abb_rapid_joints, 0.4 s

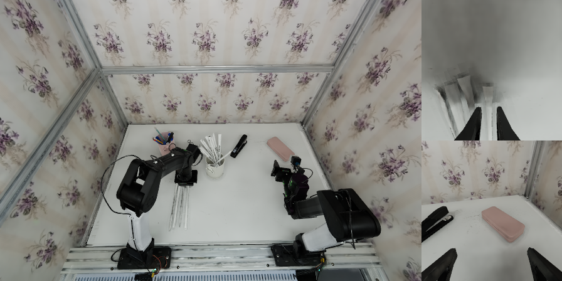R joints 3 89 12 66 11 4, 364 -314 118, 98 -13 -17, -14 -99 -4, 84. L joints -25 111 73 -53 1 -25, 308 156 23, -2 -1 -100, 0 -100 1, 17. Camera -126 51 877, 65 -1 -76, -2 -100 0
T_ROB_R: MoveAbsJ [2.9,89.2,12.1,66.2,11.1,3.9], vmax, fine, tool0;
T_ROB_R: g_MoveTo 83.8;
T_ROB_L: MoveAbsJ [-25.4,111.4,73.3,-52.5,1.0,-25.3], vmax, fine, tool0;
T_ROB_L: g_MoveTo 17.3;

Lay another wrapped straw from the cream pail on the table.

T_ROB_L: MoveAbsJ [-25.1,111.8,73.1,-53.8,1.1,-25.1], vmax, fine, tool0;
T_ROB_L: g_MoveTo 17.5;
